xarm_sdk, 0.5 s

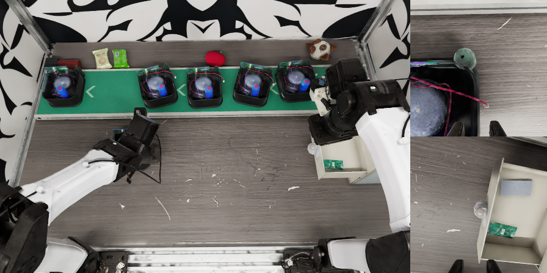R 284 -292 201, 17 -4 -98, 19 -98 7, 17. L 316 167 58, 47 1 -88, -2 -100 -1, 21. Camera -17 -20 881, 41 2 -91, -1 -100 -2
right.set_servo_cartesian([283.9, -292.5, 201.3, 175.8, -9.1, 11.5])
right.set_gripper_position(166)
left.set_servo_cartesian([316.2, 167.4, 58.4, -179.1, -27.9, -1.3])
left.set_gripper_position(208)

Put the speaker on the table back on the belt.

right.set_servo_cartesian([283.9, -292.5, 201.2, 175.8, -9.0, 11.5])
right.set_gripper_position(168)
left.set_servo_cartesian([314.1, 168.0, 41.4, -179.5, -28.1, -1.1])
left.set_gripper_position(216)
